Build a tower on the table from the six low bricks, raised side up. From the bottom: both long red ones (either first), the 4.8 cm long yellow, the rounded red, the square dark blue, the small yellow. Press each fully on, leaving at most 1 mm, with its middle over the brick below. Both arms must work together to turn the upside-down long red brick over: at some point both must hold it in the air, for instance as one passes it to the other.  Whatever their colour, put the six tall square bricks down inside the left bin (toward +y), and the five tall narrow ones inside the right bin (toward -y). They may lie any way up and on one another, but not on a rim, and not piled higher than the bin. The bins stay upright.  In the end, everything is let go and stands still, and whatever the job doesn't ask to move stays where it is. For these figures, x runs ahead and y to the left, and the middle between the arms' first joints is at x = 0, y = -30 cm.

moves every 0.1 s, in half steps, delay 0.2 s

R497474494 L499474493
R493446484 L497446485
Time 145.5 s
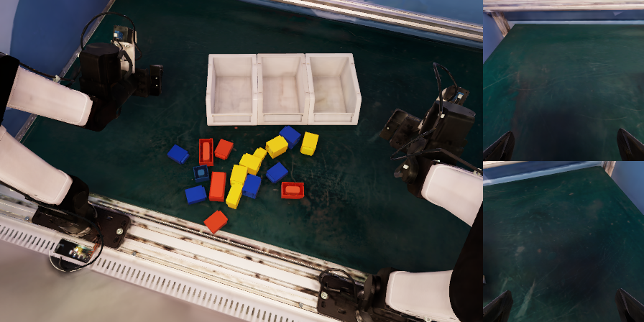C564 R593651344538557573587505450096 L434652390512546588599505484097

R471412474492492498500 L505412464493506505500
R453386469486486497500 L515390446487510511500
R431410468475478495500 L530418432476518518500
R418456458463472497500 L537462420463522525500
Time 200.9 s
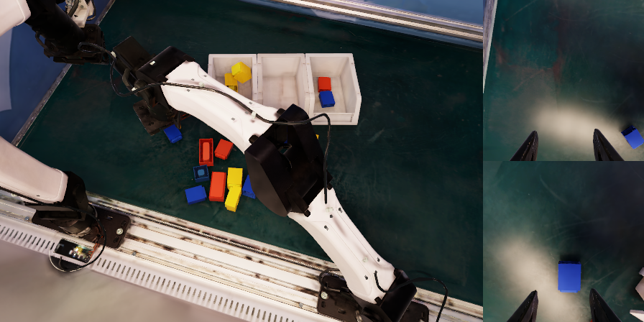C564 R451656351478593530583502555047 L414636379501595532600500497053

R512522500498504496500
R507518499
R504510500
hold
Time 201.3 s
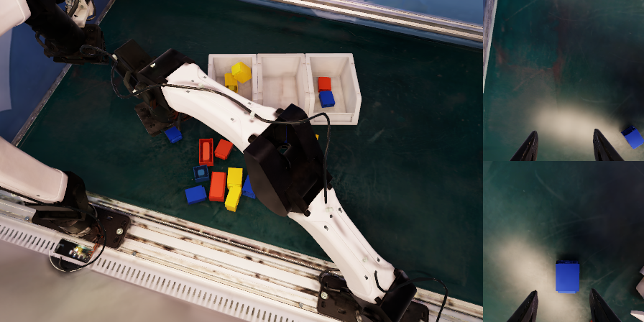C564 R452659351480594529584501554047 L414636379501595532600500497053

hold
hold
R501520507503500499500
R499542513504500500500
R500562512
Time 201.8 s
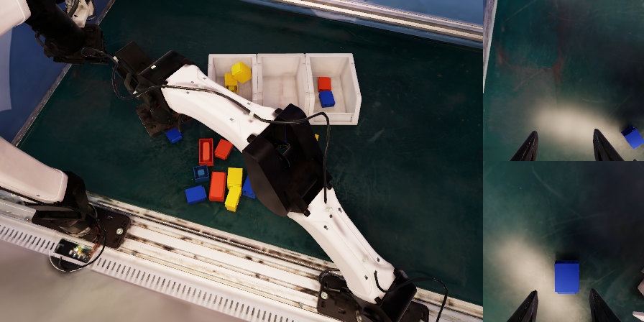C564 R452659351480593530584501554047 L414636379501595532600500497053

R500570509
R499558506
R500544504502500501500
R496520507
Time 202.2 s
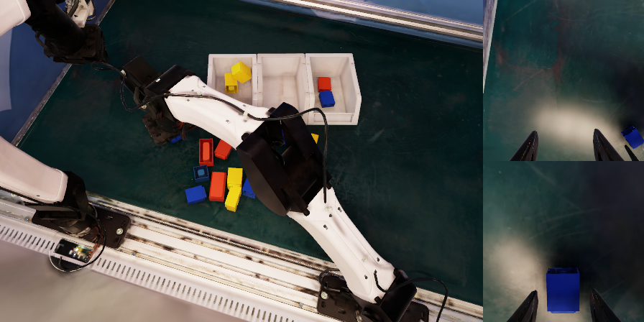C564 R453671351482594529585500553047 L414636379501595532600500497053

R497512505
R502512501
R503512499
R504512498
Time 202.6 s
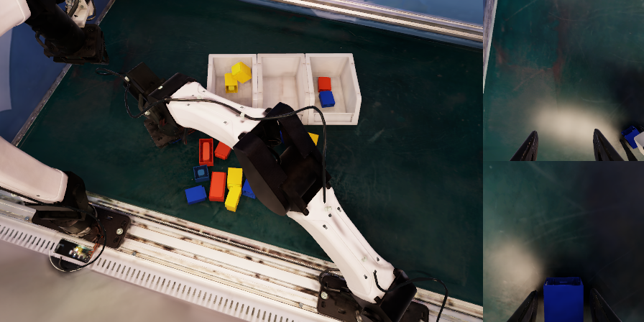C564 R452672352480593531585500553047 L414636379501595532600500497053

R504512498
R504512498499498497460
R504512498499498497460
R507512495498498496470
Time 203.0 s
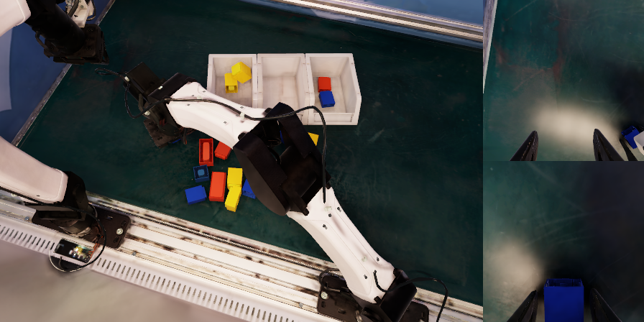C564 R452672353480593531585501553031 L414636379501595532600500497053

R507510495498500496470
R508498493498498496470
R509484492
R511450493501500498490
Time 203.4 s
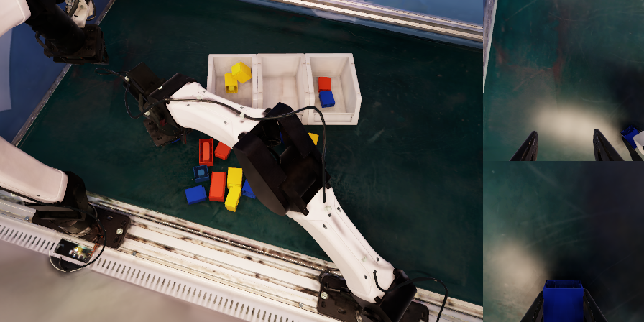C564 R452672353480593531585501553031 L414636379501595532600500497053

R512416491502500501490
R514372492505500503490
R509330496509500508490
R498332503513500514490
R490348510515500518490
R520356521513504517490
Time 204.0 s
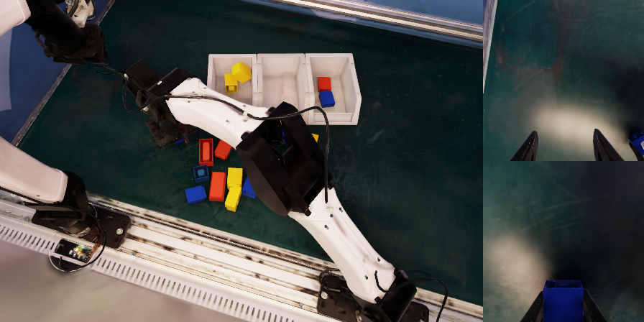C564 R454665351483594529585499553031 L414636379501595532600500497053

R548358532513508517490
R545370530512508516490
R554382531512508516490
R553406524508508514490
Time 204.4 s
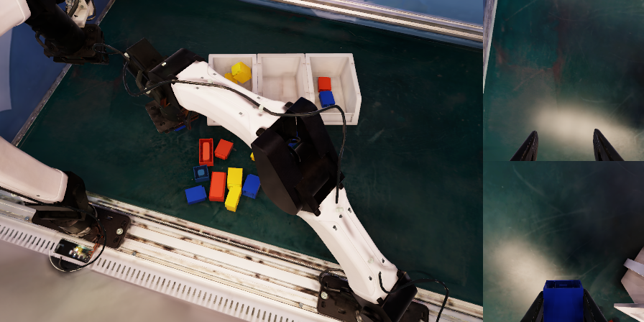C564 R461655355482593533587500549031 L414636379501595532600500497053

R563428522506508510490
R564430525506508513490
R567426531508510514490
R565418535509510517490
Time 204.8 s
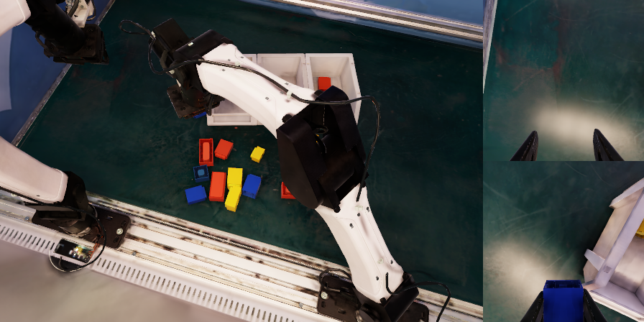C564 R473654359486594531590499543031 L414636379501595532600500497053

R580422541510514510490
R591424547511516509490
R598426547511518504490
R601428546511518504490
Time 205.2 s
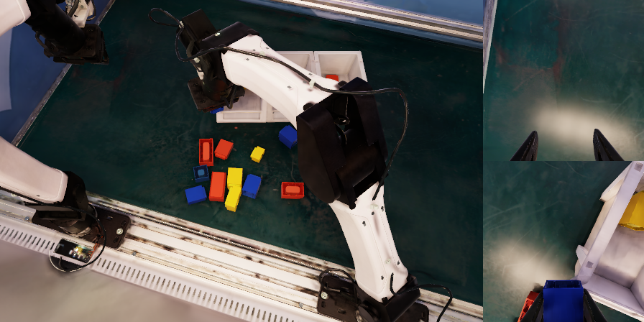C564 R482652362484594529592504539031 L414636379501595532600500497053

R595434540510516503490
R578436528509512505490
R570430526510510506490
R571428524510510506490
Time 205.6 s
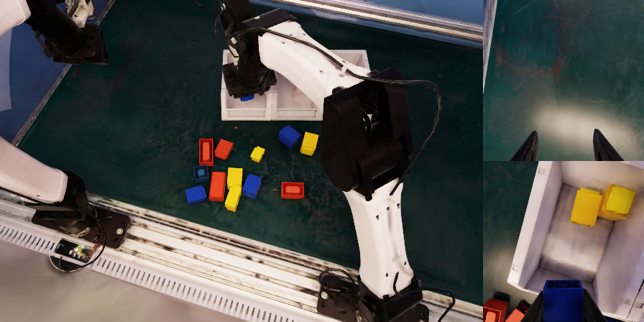C564 R500652370490595530596502527031 L414636379501595532600500497053

R573428525510510506490
R580430529510510503490
R580434529510512503490
R575434529510510503490
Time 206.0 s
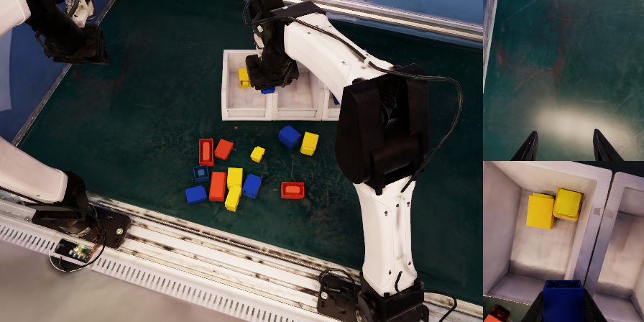C564 R514652375493595530598501520031 L414636379501595532600500497053

R571432533511510504490
R573434537511510504490
R573440537510510503490
R571450536508510502490
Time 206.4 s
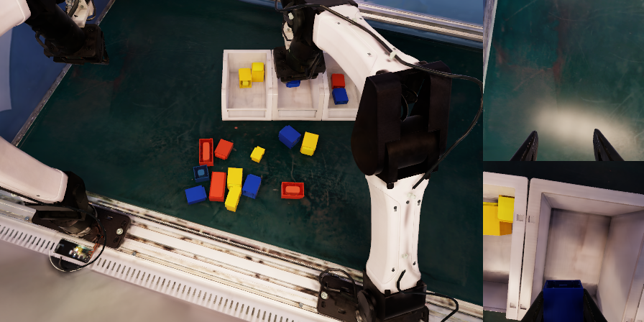C564 R528649379496595531599501511031 L414636379501595532600500497053

R565462532505508503490
R556466527505508503490
R536464521505504503490
R525462521507502504490
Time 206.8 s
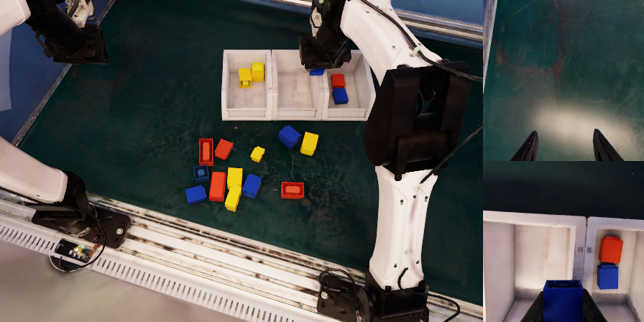C564 R542648384499595532600500503031 L414636379501595532600500497053

R518460522509500505490
R518462522510500503490
R517462519509502505490
R512462519509502505490
